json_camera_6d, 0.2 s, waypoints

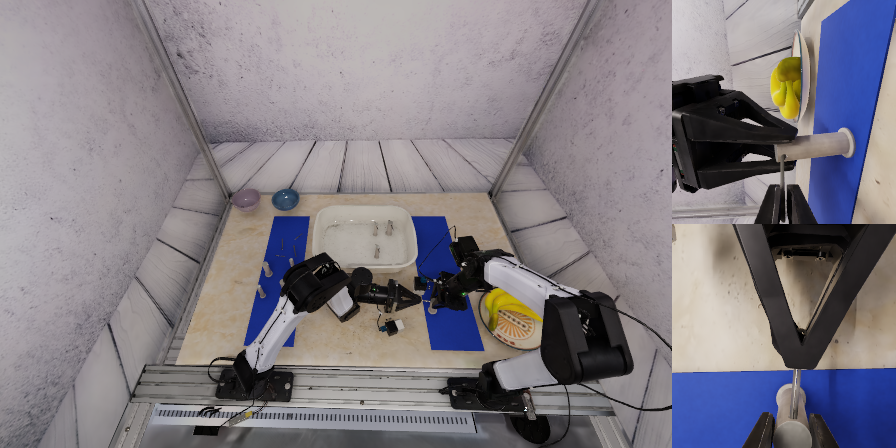R 296 231 841, -33 59 74, 8 -76 65, 19. L 241 227 848, 99 10 -9, 0 66 75, 3. Camera 862, -4 -65 -76
{"right": {"position": [0.296, 0.231, 0.841], "rotation": [-0.939, -0.273, -0.208, 0.078, -0.760, 0.645], "gripper": 0.019}, "left": {"position": [0.241, 0.227, 0.848], "rotation": [-0.136, 0.745, -0.653, 0.002, 0.659, 0.752], "gripper": 0.003}}

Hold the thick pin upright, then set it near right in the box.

{"right": {"position": [0.303, 0.239, 0.841], "rotation": [-0.901, -0.336, -0.275, 0.078, -0.748, 0.659], "gripper": 0.008}, "left": {"position": [0.253, 0.228, 0.847], "rotation": [-0.129, 0.743, -0.656, 0.000, 0.662, 0.750], "gripper": 0.000}}
